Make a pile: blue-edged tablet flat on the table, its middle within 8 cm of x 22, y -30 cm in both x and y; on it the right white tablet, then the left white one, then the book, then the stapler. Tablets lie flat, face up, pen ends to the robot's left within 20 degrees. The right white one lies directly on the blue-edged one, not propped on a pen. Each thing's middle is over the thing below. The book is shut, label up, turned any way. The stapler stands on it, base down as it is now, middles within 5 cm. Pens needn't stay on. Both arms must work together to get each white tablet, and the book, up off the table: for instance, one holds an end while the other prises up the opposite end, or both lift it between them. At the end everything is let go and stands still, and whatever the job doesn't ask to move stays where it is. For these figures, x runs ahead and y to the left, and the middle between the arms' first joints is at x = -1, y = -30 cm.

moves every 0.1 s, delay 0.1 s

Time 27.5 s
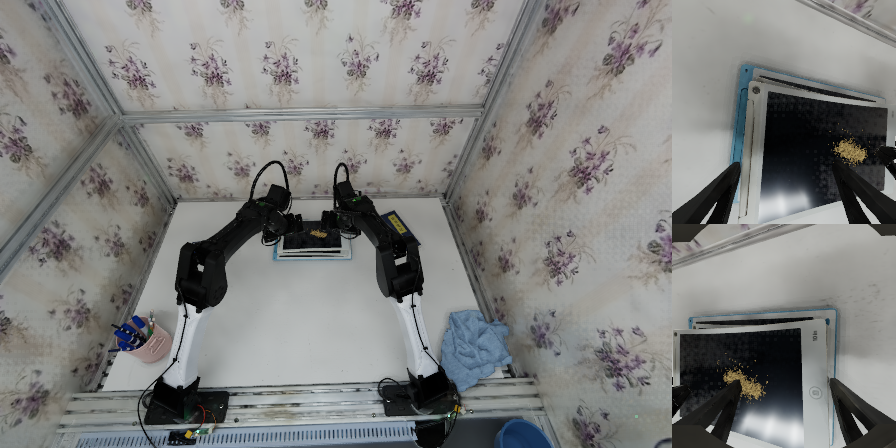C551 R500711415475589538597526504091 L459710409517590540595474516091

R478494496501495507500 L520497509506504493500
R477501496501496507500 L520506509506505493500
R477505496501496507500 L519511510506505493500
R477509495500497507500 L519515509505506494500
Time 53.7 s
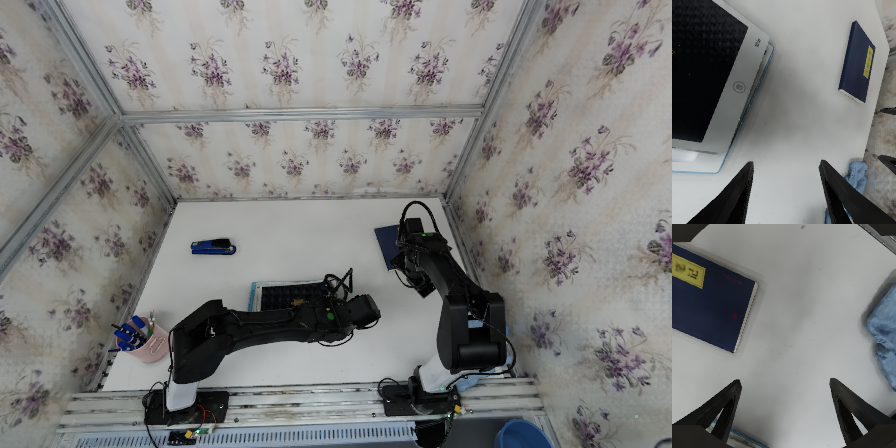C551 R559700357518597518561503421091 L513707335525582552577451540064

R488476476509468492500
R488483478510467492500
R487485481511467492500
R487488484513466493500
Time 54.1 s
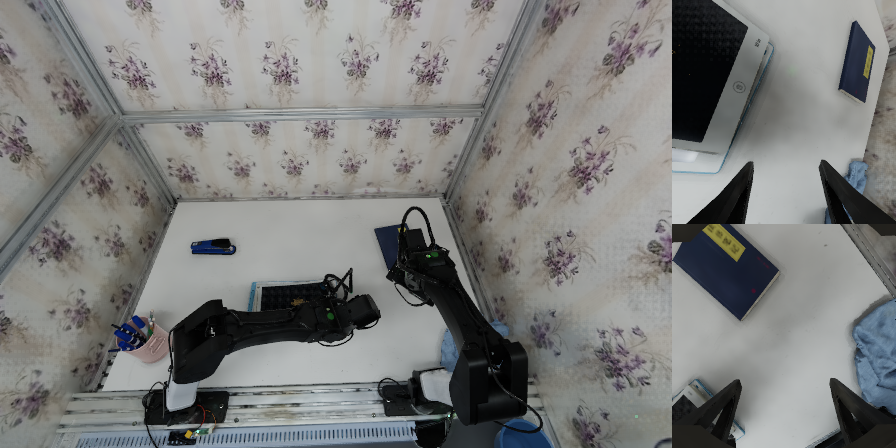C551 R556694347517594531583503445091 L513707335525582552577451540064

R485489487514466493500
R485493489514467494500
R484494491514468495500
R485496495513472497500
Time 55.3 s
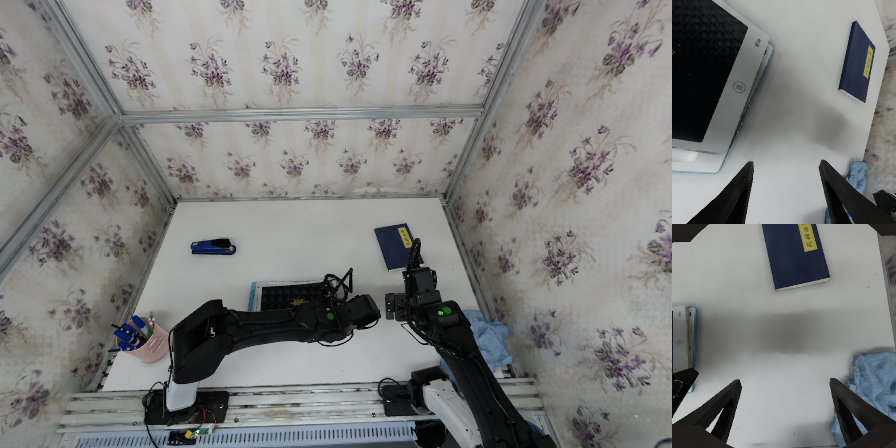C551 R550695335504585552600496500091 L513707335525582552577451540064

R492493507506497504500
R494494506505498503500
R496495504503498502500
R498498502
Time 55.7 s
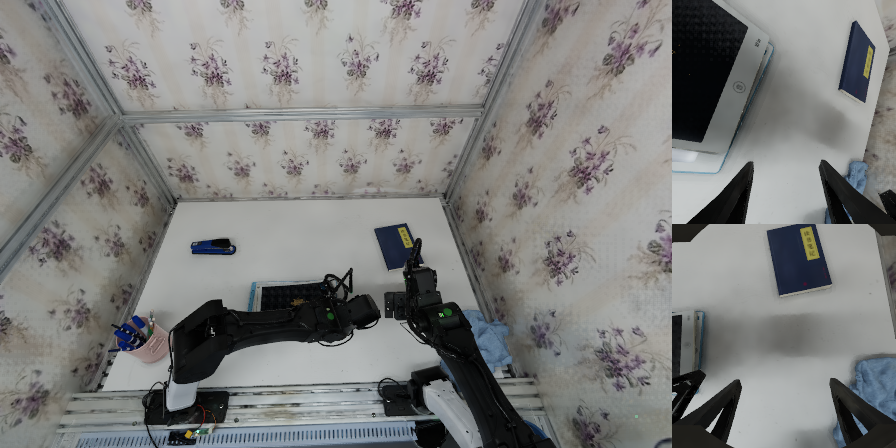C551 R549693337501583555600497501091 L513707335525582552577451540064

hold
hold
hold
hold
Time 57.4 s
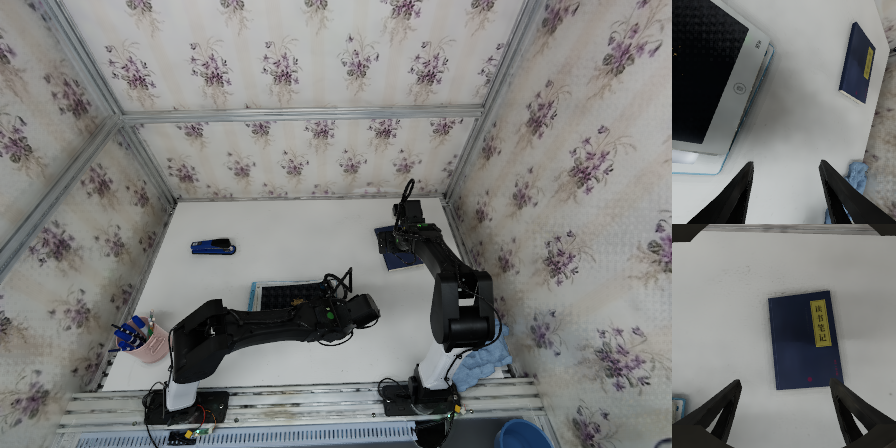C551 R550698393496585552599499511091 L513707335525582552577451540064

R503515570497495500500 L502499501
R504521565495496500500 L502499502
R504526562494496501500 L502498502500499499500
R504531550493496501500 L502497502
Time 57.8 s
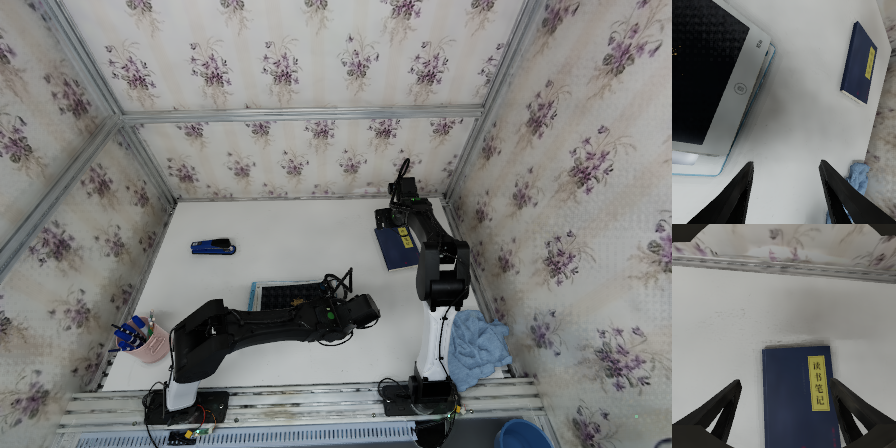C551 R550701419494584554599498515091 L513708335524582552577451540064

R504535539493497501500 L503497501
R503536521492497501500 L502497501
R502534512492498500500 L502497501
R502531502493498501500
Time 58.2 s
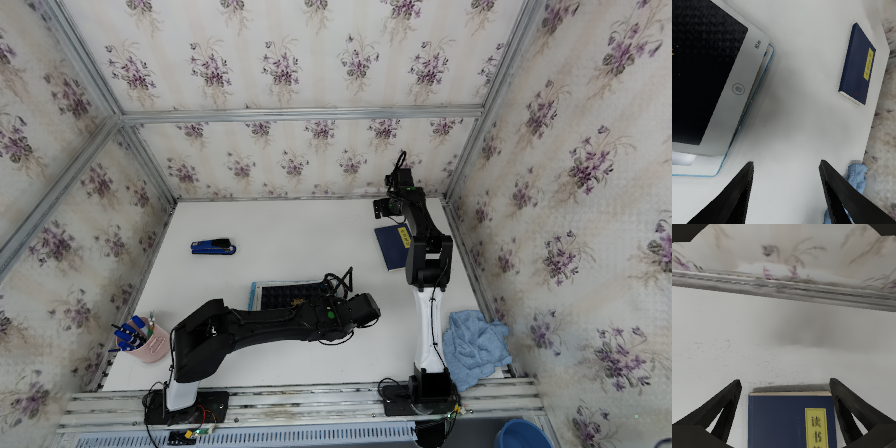C551 R550709435492585553598498518091 L513707336525582552577451541064

R502528498494499501500
R502526495495500501500
R502527495496500501500
R502528496496500501500
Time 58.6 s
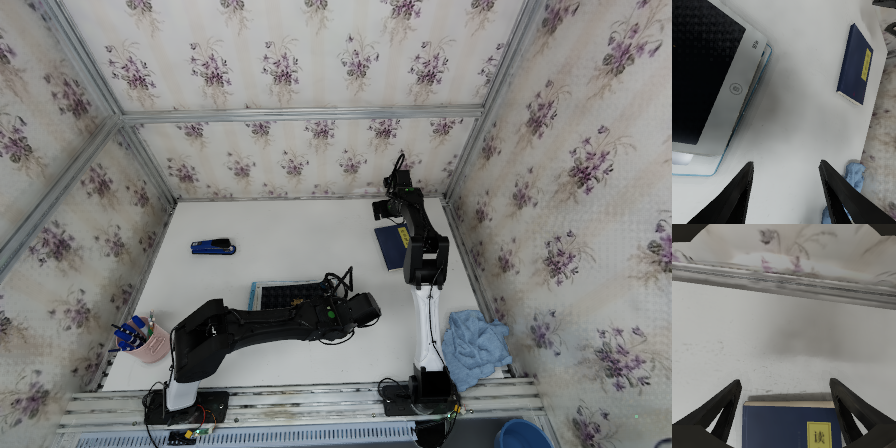C551 R550713436492586550598498519091 L514707336525581552576450541064

R502524497497500501500
R502516501
R502517500
R503515499
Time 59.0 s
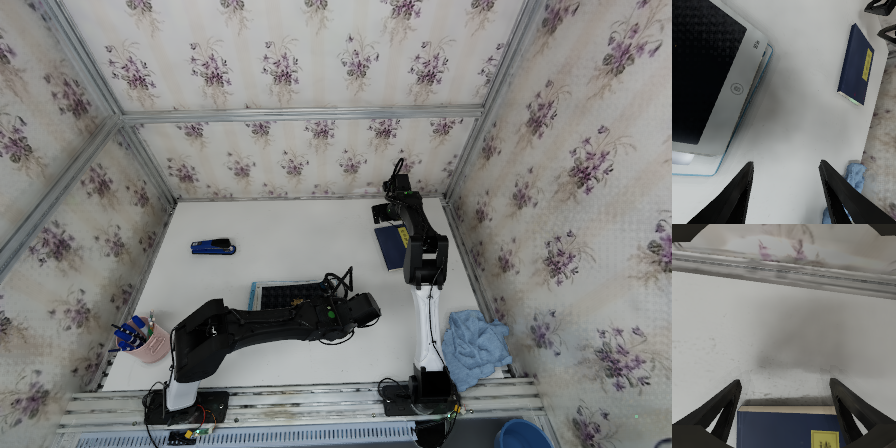C551 R550717435492586549598499519091 L514707336525582552576450541064

R503516498
R503516497497500501500
R502516497497500501500
R502515497497500501500
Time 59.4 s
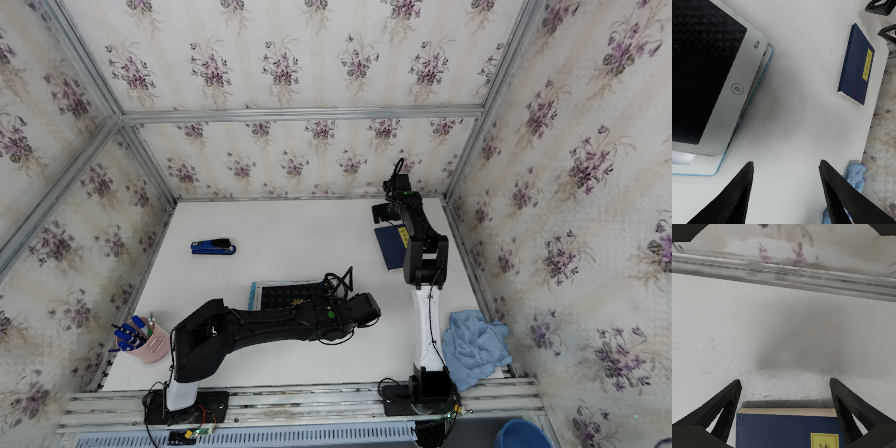C551 R550717436491586550598498519091 L514707336525582552577450541064

R502515497497501501500
R502514497497501500500
R502513497497500500500
R501509498
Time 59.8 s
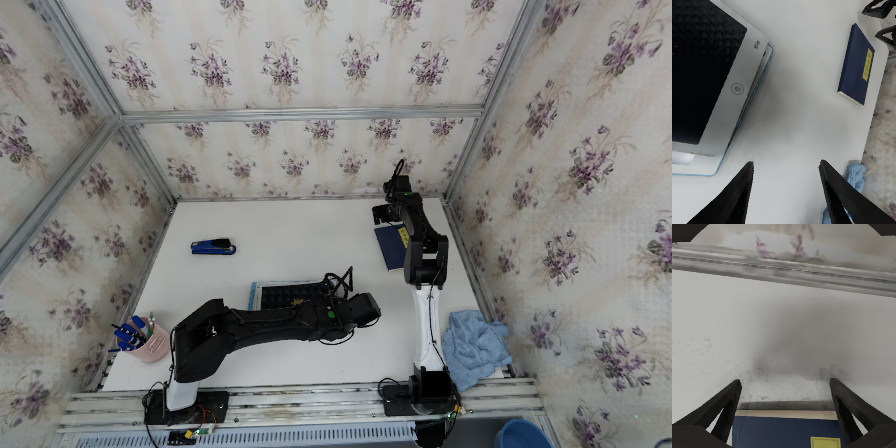C551 R550719435491587549598499519091 L514707336525582552577450541063

R500503499
hold
R499497500
R499497500
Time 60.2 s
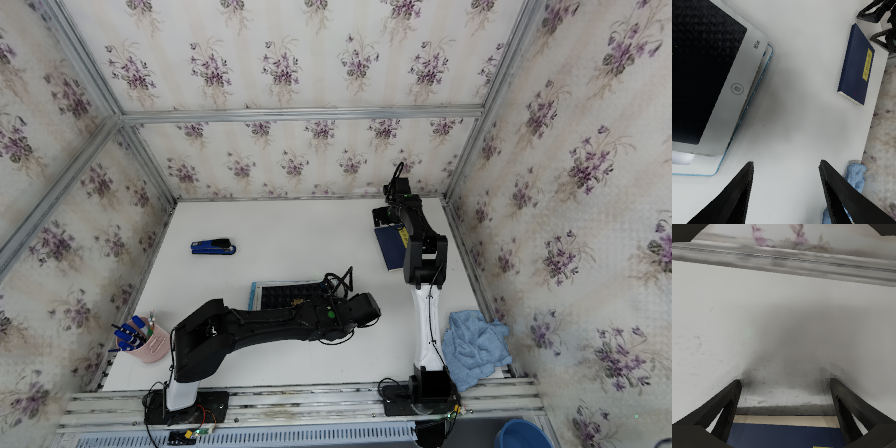C551 R551721435491588547598499519091 L514707336525582552577450541063

R499497500
R499496500
R500496500
R499496501
R500496501
R500496501
R500496502
R500496502
R500496502
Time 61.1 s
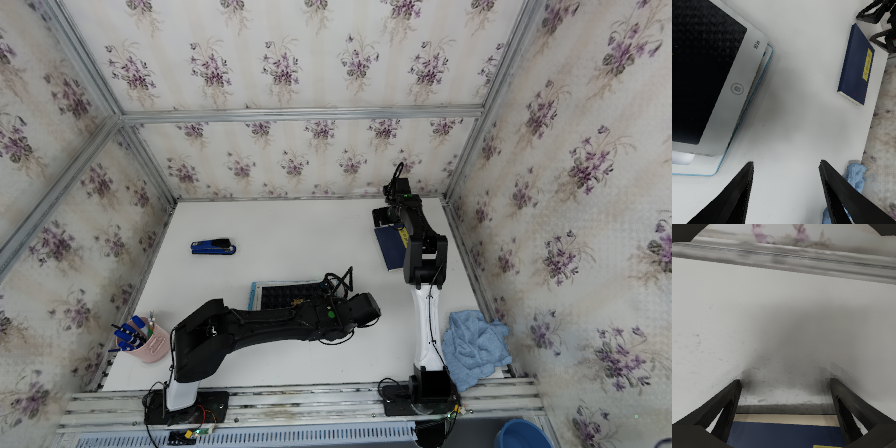C551 R551722434491588547598499519091 L514707336525582552577450541063

R500497501
hold
hold
R501499496498501500500
R502500491496501500500
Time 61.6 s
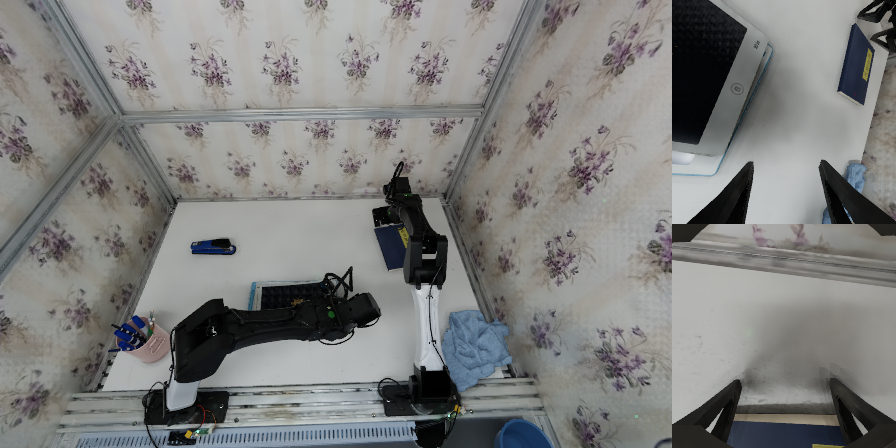C551 R551721435491588547598499519091 L514707336525582552577450541063

R503500486495501499500
R503500483494500499500
R505499479492500498500
R507498474490501498500
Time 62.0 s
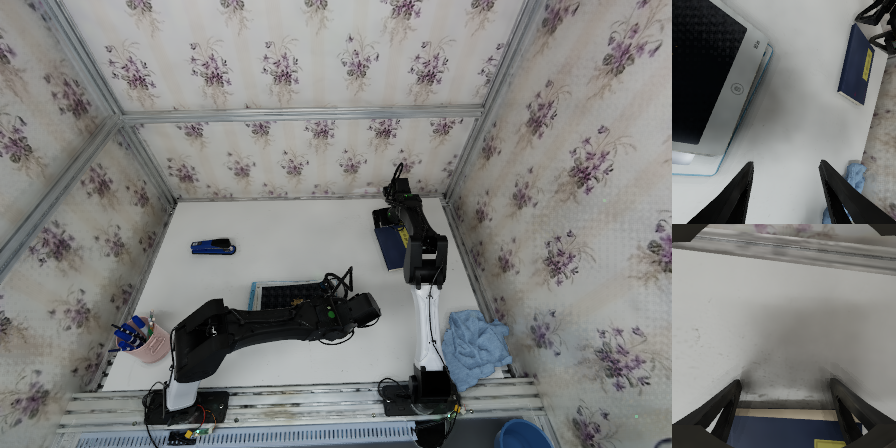C551 R551722432491589544598500520091 L514707336525582552577450541063

R509499468487501497500
R511499463486501497500
R516500461485505497500
R520501460485510497500
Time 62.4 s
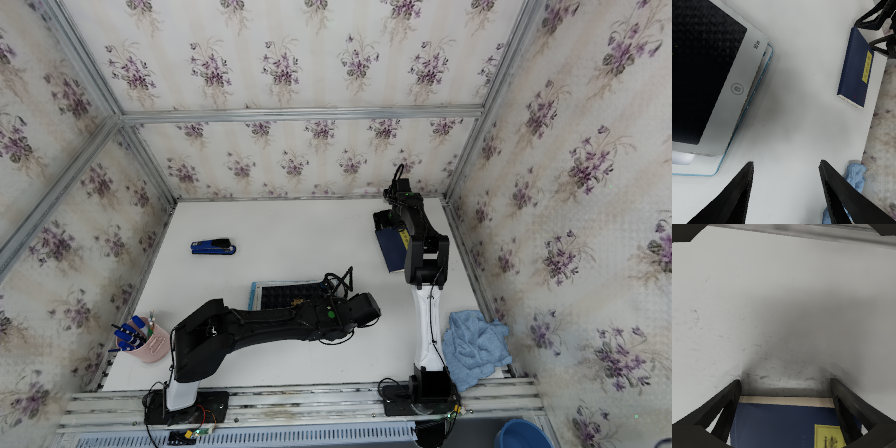C551 R552722427492593537598501520091 L514707336525582552577450541063

R522501461485514497500
R523502460486517497500
R522503459487519497500
R522503458488520498500
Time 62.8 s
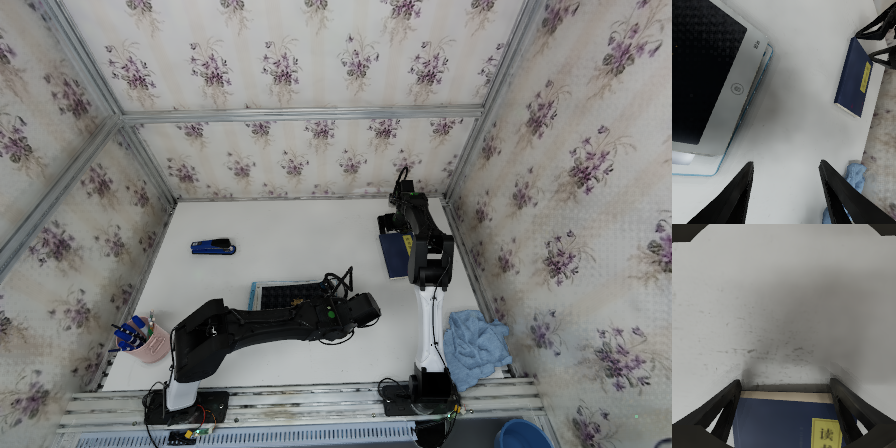C551 R555721421495595530599501513091 L514707336525582552577450541063

R520502459490521498500
R519502461491521499500
R517502461493521499500
R515501463494521499500
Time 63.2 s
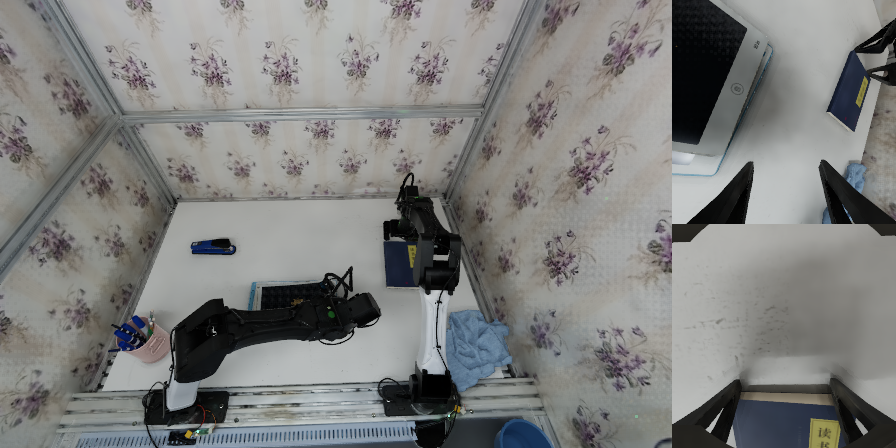C551 R560722410500598522600502495091 L514707336525582552577450541063

R513501462495521498500
R512501463496521498500
R511501463497521498500
R510501464497521498500
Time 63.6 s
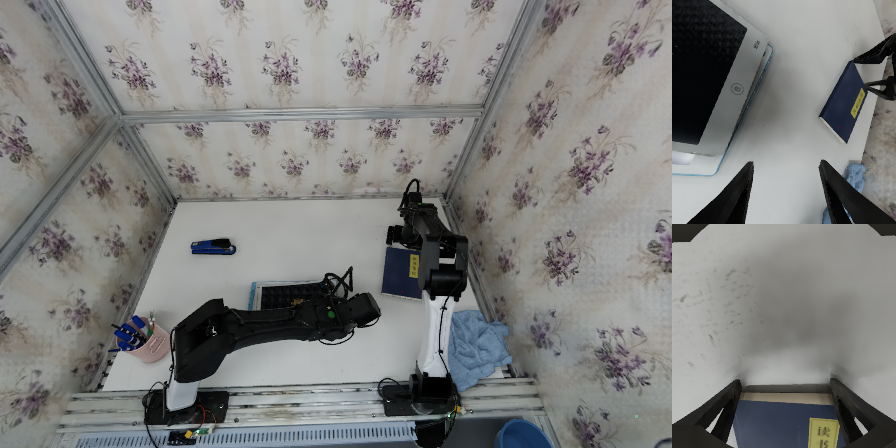C551 R563722402503598520598501478091 L514707336525582552577450541063

R509501464497521499500
R508501463497521498500
R506501463498521498500
R505501462498522498500
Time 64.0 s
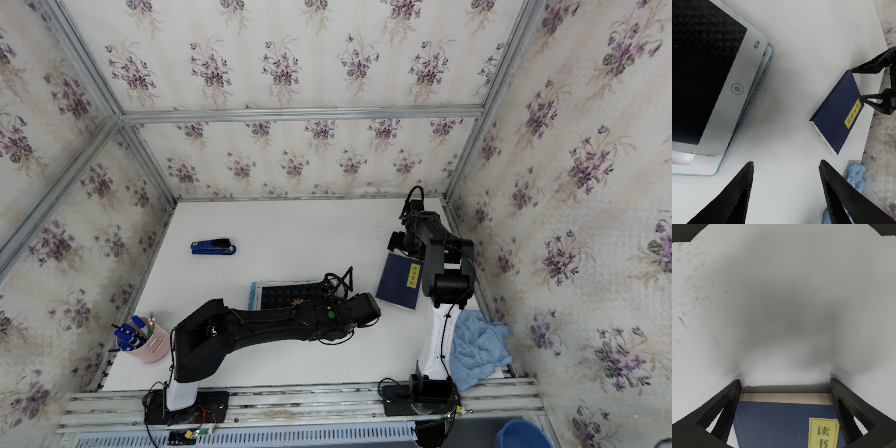C551 R564722393506598518592501462091 L514707336525582552577450541063

R503501463498522498500
R502501463498521498500
R501500464498521498500
R499500463497521498500
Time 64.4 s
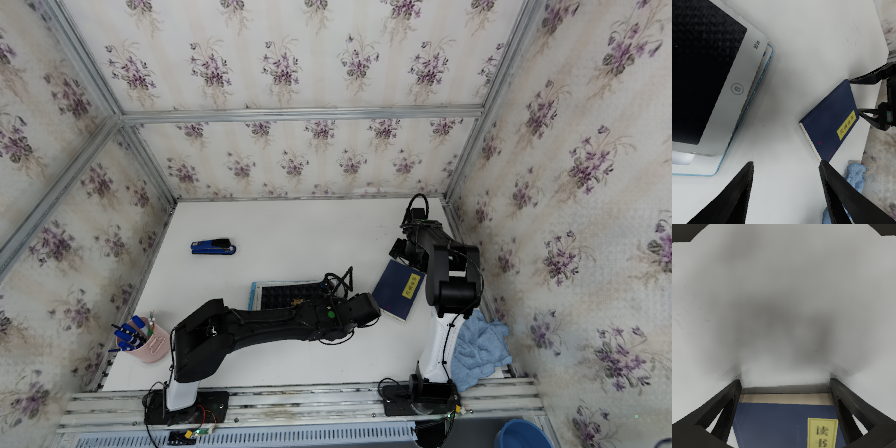C551 R565722383509598516584501445091 L514707336525582552577450541063

R495500464497520498500
R493500464498520498500
R491500463498520498500
R491500463498520498500
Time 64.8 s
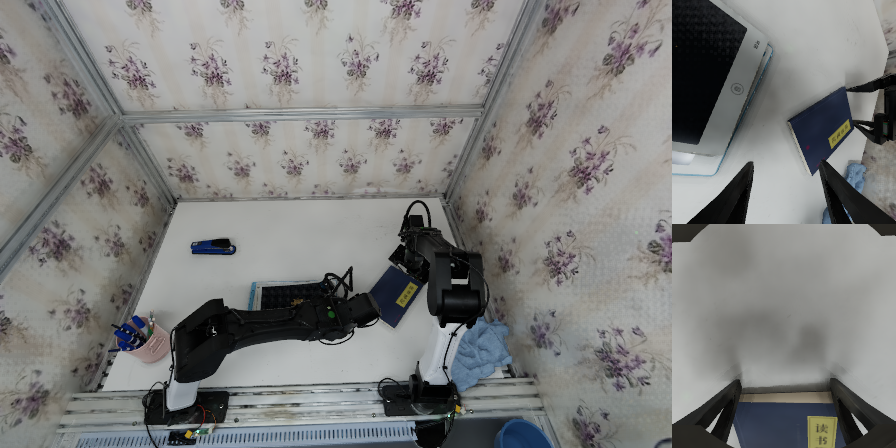C551 R564722376511598514574501433091 L514707336525582552577450541063

R491501465498521498500
R490501465498521498500
R490502466497520497500
R490502466497519497500
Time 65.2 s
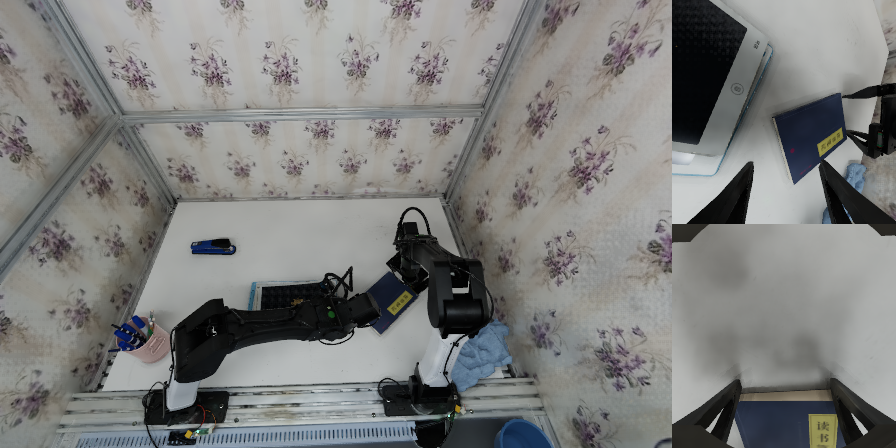C551 R560721367513598512560501420091 L514707336525582552577450541063

R495502474498515497500
R499502479497510497500
R503502484497507497500
R503502486497504497500
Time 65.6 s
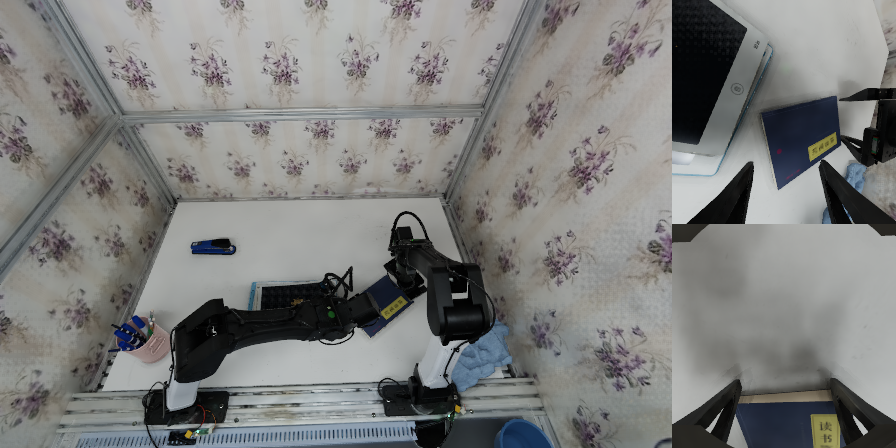C551 R557721364514598511551502414091 L514707336525582552577450541063

R503502486496503497500
R503502486496502497500
R503501487497501497500
R502501490497501498500
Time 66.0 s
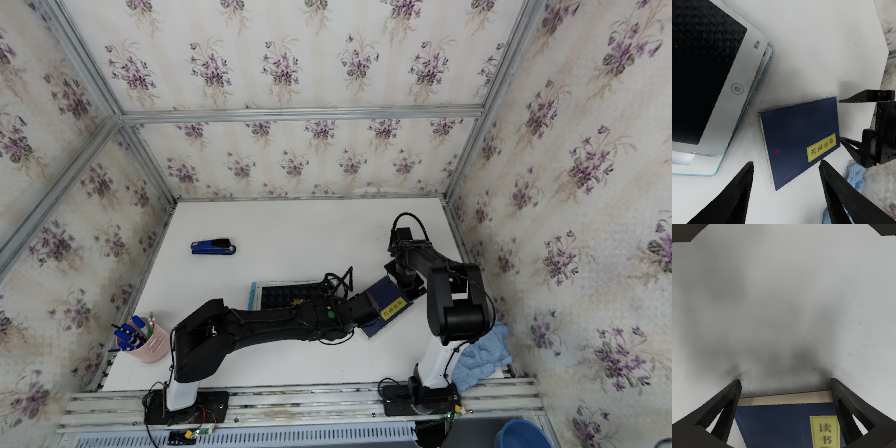C551 R557721363515598510548501413091 L514707336525582552577450541063

R502499494
R502499499
hold
R501499502
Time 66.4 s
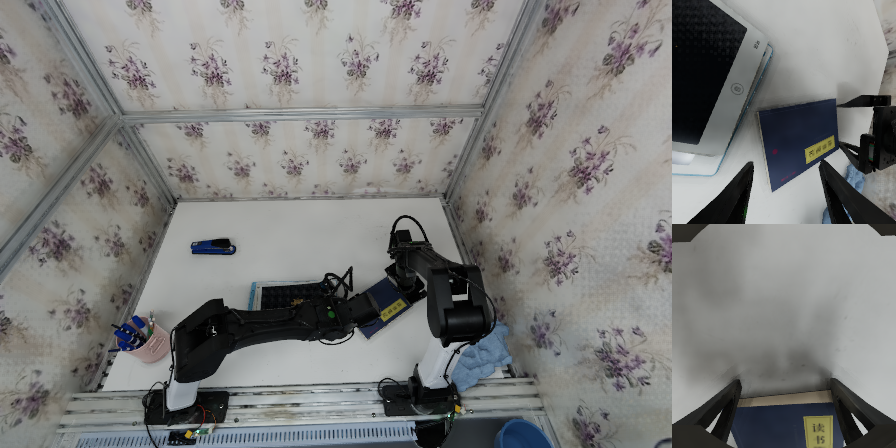C551 R558722359517598507548498412091 L514707336525582552577450541063

R500499503
R500499503
R500499503
R500499503
R500499503
R500499503
R500499503
R500499503
R500499503
R500499503
R500499502
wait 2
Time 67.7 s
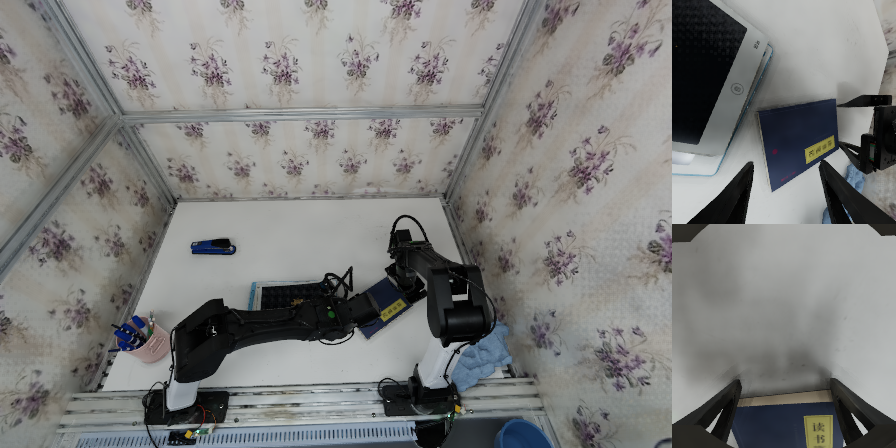C551 R558721360517598507548498412091 L514707336525582552577450541063

hold
R505495503
R509490505
R512479506
R514471504
R509476498499494501492 L500501500500499500500
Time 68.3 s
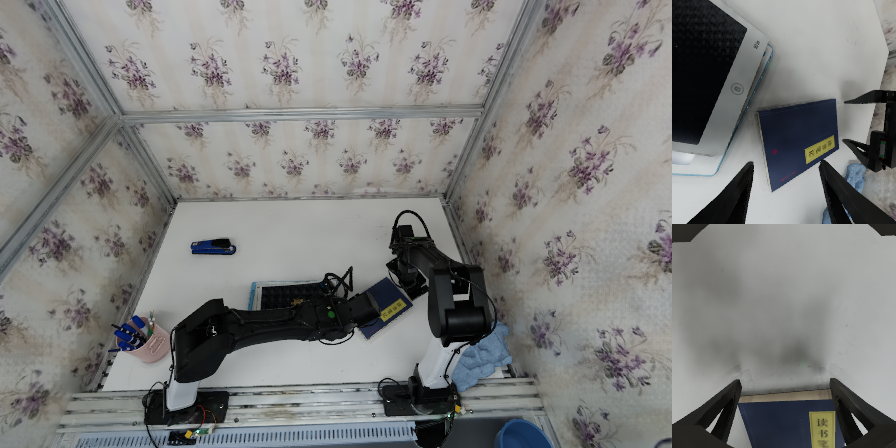C551 R558719363517598509548500412091 L514707336525582552577450541063

R504483494499489503492
R498492489499482506492 L501502500
R495497489500477509500 L502502500499498500500
R491500488501471511493 L502503500
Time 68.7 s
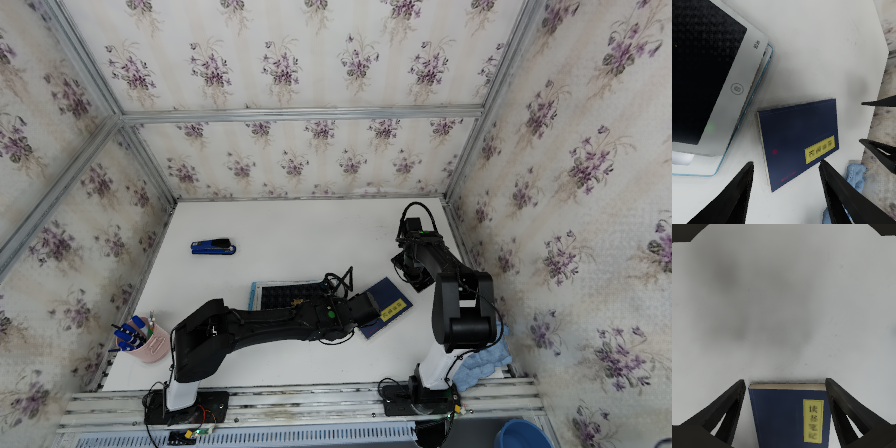C551 R561711364515598513556503417081 L514707336525582552576450541063

R488501489502467513495 L502503499499498500500
R485500493504464514493 L501504499
R484501495505462515500 L502505498499498500500
R483501495505461515494 L502505498
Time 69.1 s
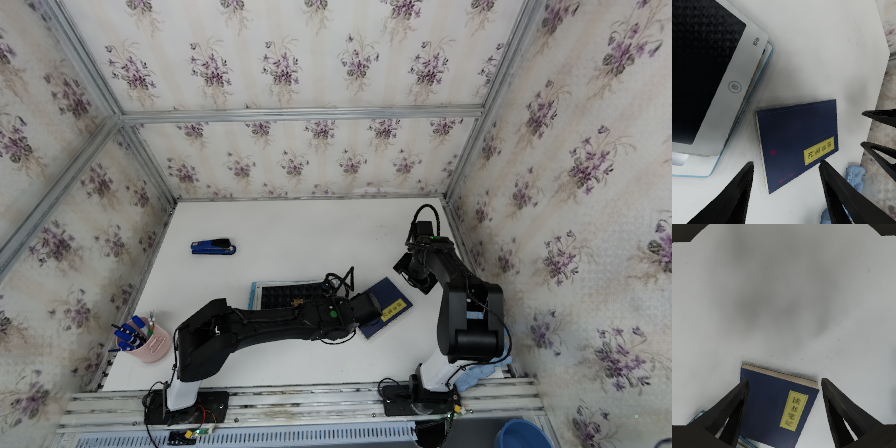C551 R560710361503599517573509433073 L515708336525582552576450543063

R482502495506461516500 L502505498499497500500
R481501494506461516494 L503504498
R480502493506461517500 L504504498
R480502492506460517500 L503504497500498500500
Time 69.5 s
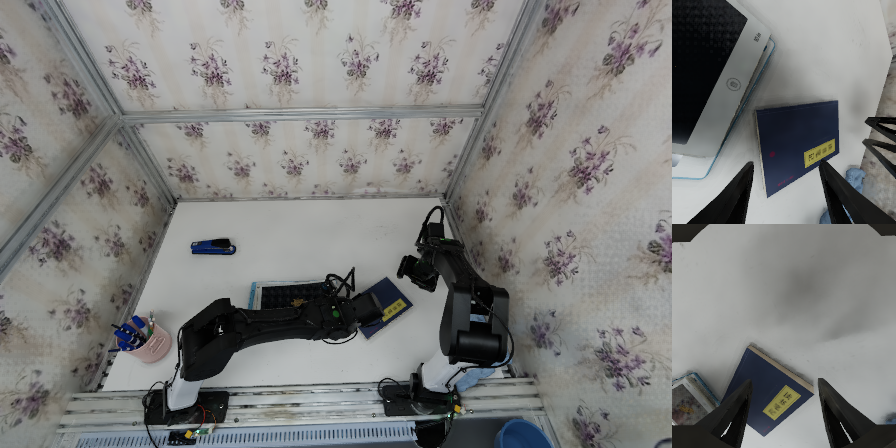C551 R559709361484597519591522466065 L515709336524582552574450545063

R479503491505460518500 L502505496
R479505491505460518500 L502505497500498500500
R479503493505461518500 L503504498
R480502492506462518500 L503504498500498500500
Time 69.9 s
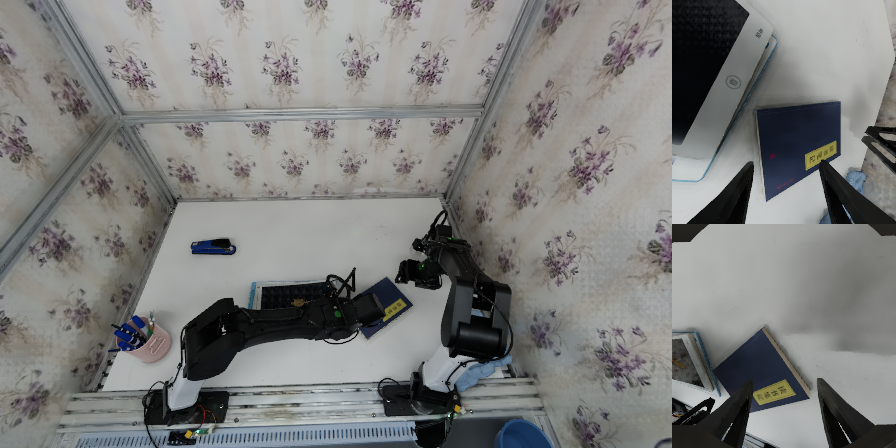C551 R556710359467593515594533501064 L516710337523583551573451547063

R481502492505463519500 L503504498
R482502491504468518500 L502504498500498501500
R483503491503472517500 L502504497
R484501490502478515500 L502503497
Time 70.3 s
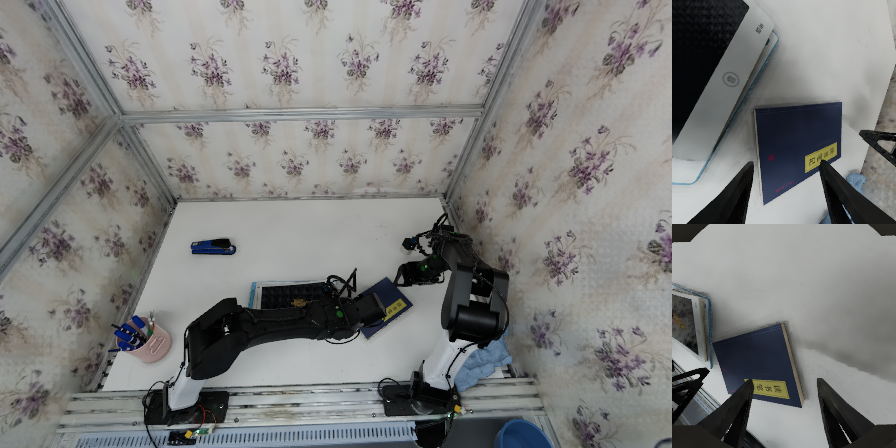C551 R554711360456589507586541530064 L516711337523583551572450548063

R486501491502483514500 L500503497501498501500
R488503492500489512500 L500505497
R489506493499494511500 L500508497
R490508494498497510500 L500510497
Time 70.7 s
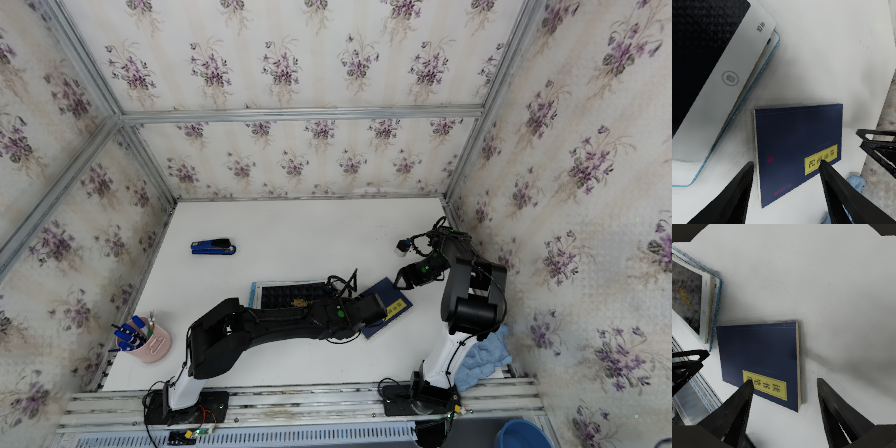C551 R553712358450586500576544548064 L517712337522583551571450550063

R491510495498499509500 L500512496
R491512495497500509500 L500513496
R491513495497501508500 L499515496
R491514493496501509500 L498516495
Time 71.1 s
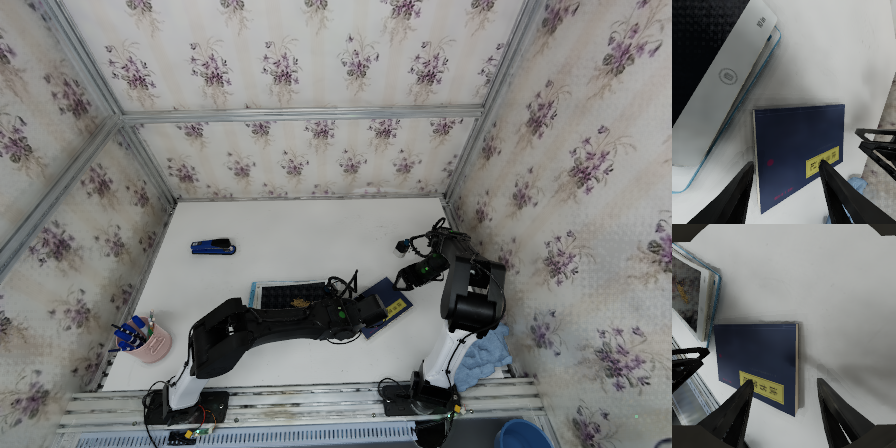C551 R553713359449586500574544551064 L517713338522583552571450550063

R491513493497501509500 L498516495
R491512493497501508500 L498514495
R491512493497501508500 L498514495
R491509493496501508500 L498512495
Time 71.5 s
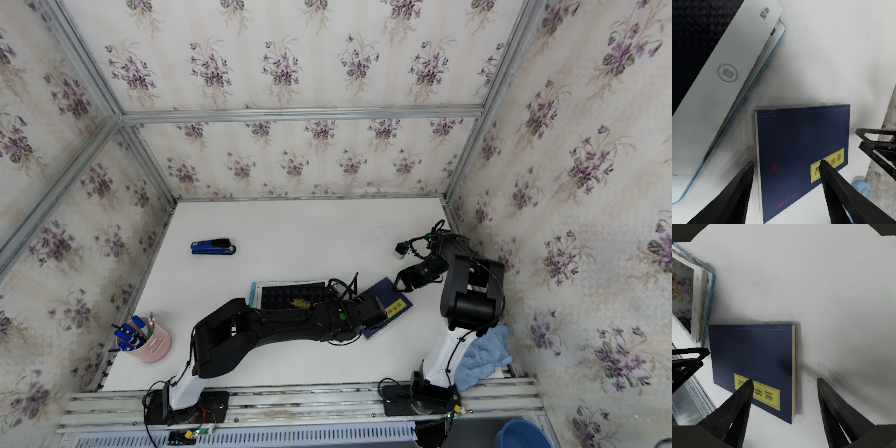C551 R553716359449586500574544551064 L517716338522583552571450550063

R490508493496501509500 L497511495
R490507492496501509500 L497509495
R490505492496501508500 L497508495
R490505492496501508500 L497508495
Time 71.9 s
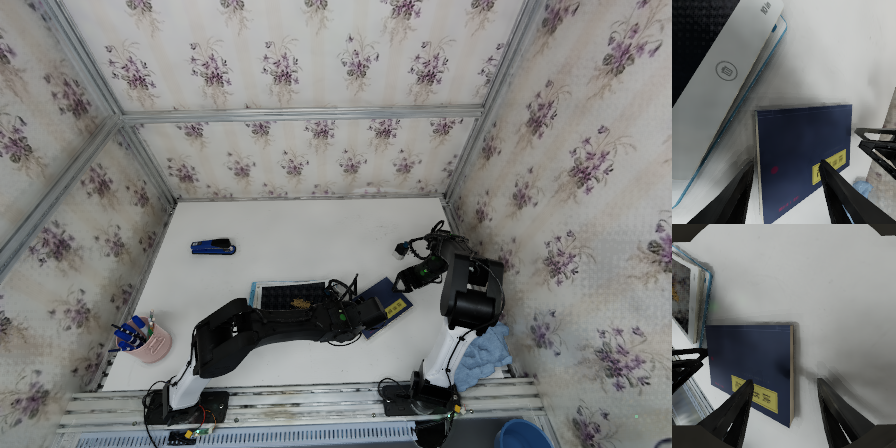C551 R553717359449586500574544551064 L518717338522583552571450550063

R490505491496501509500 L497508495
R491504492496501508500 L497507496
R494502495498501506500 L498504498
R496500497499500503500 L499502500
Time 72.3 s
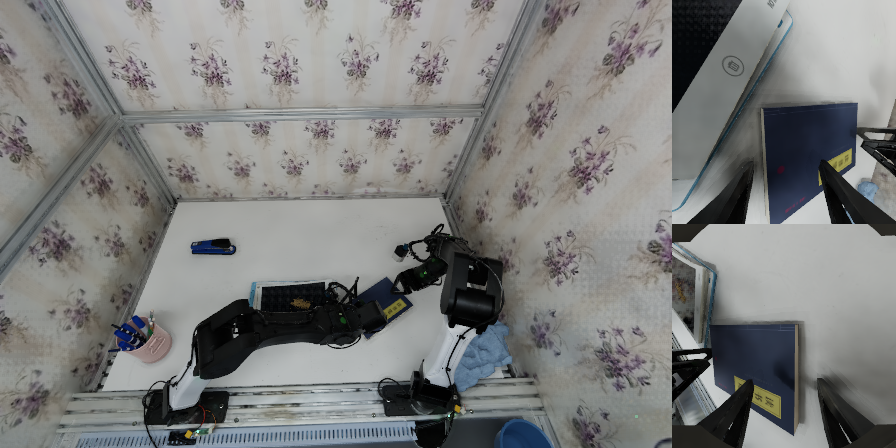C551 R551718358445584498572548549064 L517718336521583552572451549063

R497500497
R499501498
R500501498 L499501500
R500501498
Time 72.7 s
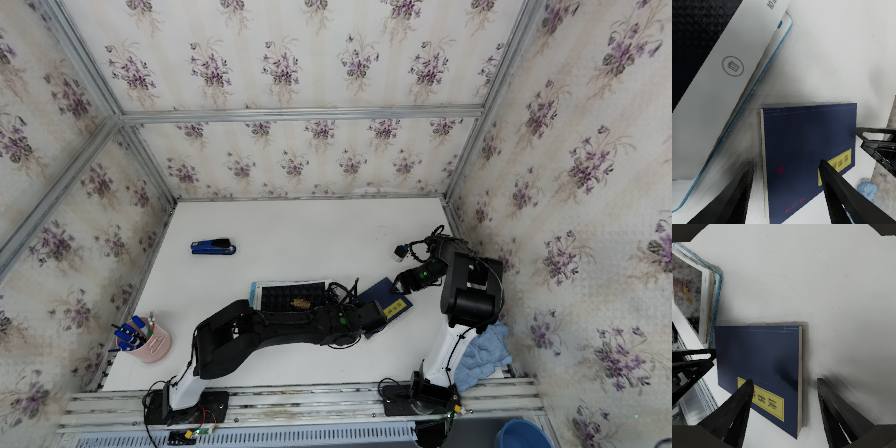C551 R550718357443582498571551549064 L517718336521582553571450549063

L499501500
hold
R501501498
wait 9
R494501494499499500500 L504501501
R488500490498498501500 L509501502500499499500
R485500488 L514500505
R483500487498499501500 L516499508501499497500
R486500491 L512499507
R486499492498500501500 L513499506501500497500
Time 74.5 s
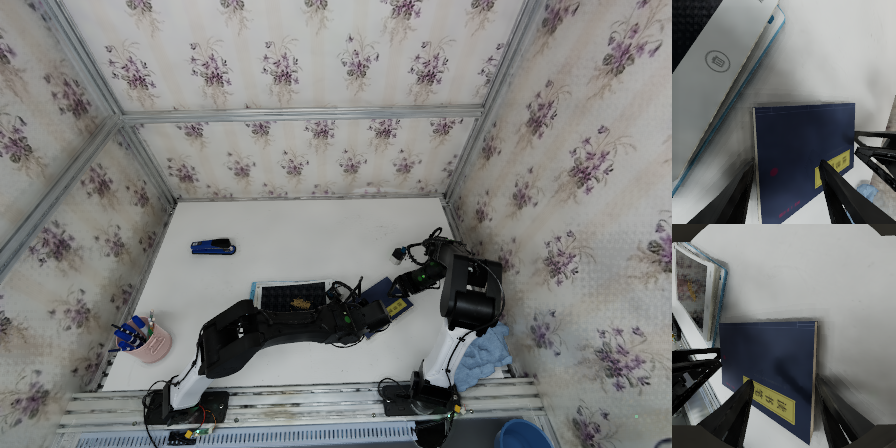C551 R548718355442581498570552549064 L519718337520582553571450549063

R484498491497500502500 L517498507501500496500
R482498489496499503500 L519497508501500495500
R480497488496499504500 L521496510502500493500
R478497486495499505500 L523496511502500492500
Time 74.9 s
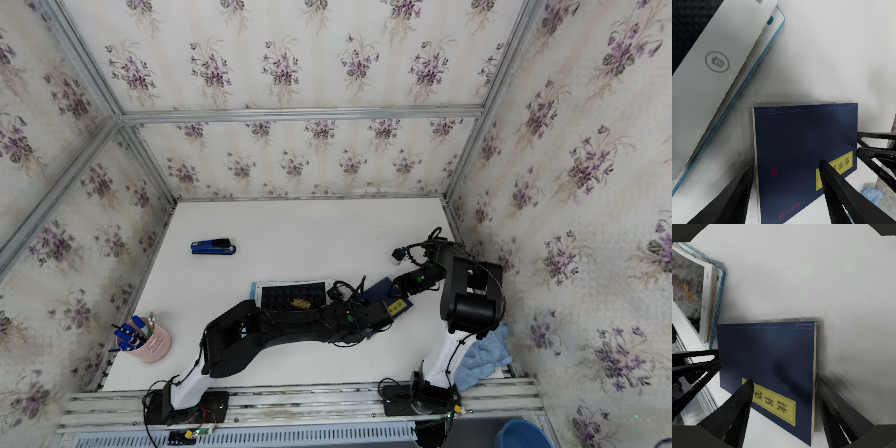C551 R548718355443582500571550549064 L519719338518583553573453550063

R476496484494499506500 L526495513503500491500
R475496484494498506500 L526495513503500490500
R475496484493498507500 L526494513503500489500
R476495484493498507500 L526494513504500488500
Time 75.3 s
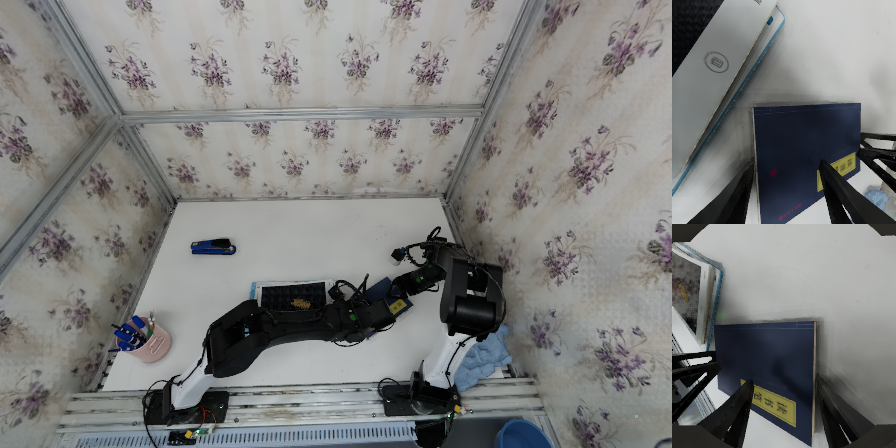C551 R548718355445583501573548549064 L519719338516584552574455550063

R476495484493498508500 L526494513504500488500
R476495484493498508500 L526494513504500488500
R476495484493498508500 L526494513504500488500
R476495484493498508500 L526494513504500488500
R476495484493498508500 L526494513504500488500
R476495484493498508500 L526494513504500488500
R476489484495499510500 L526483512506498490500
R476483483497501511500 L526472512508497491500
R477474483497501511500 L526457512508497490500
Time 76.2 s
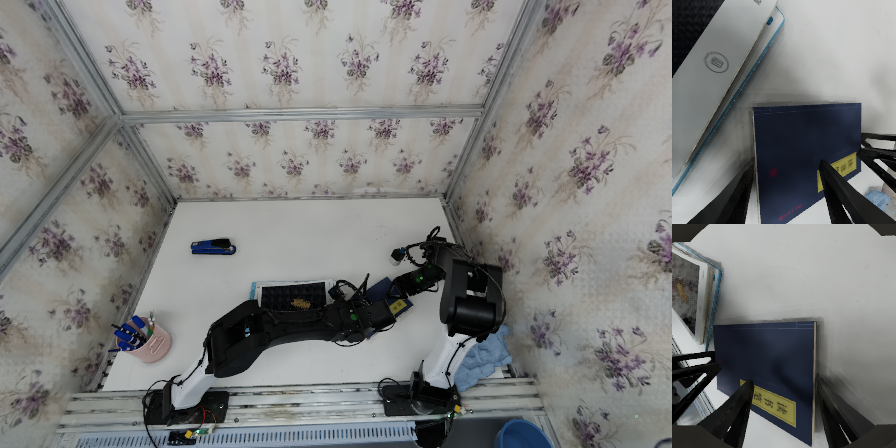C551 R548718355445584502573547550064 L520719338514584552575456550063

R477465482496501511500 L526442511507497488500
R478458485495500511500 L528434512508498486500
R480452488497500511500 L530431513508498484500
R480451490497500511500 L531434514509498482500
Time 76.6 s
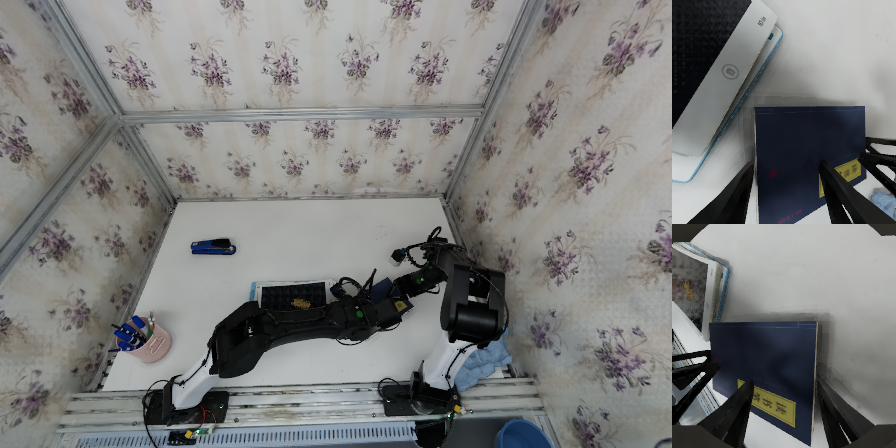C551 R548715352445584502573547549064 L519715336508586551577462551063

R479451489497500511500 L530435515509498481500
R472451488496502511500 L522435515509500481500
R465450488496504511500 L514434516509502481500
R452453488497507511500 L501434517509505480500
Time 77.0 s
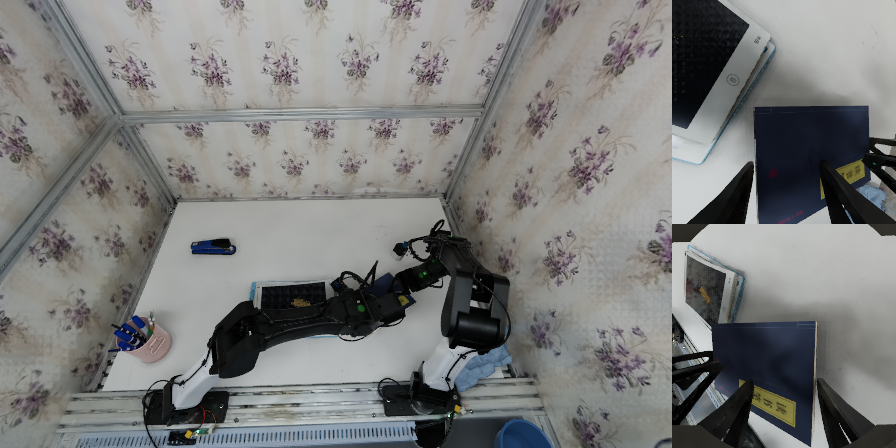C551 R547707353445584502574547549064 L518708336507586550578464551063

R443457489497509512500 L490431519509507479500
R451465491498509512500 L498435521509506478500
R451471495498511512500 L500440522509508477500
R449475499500512512500 L501448520508511476500
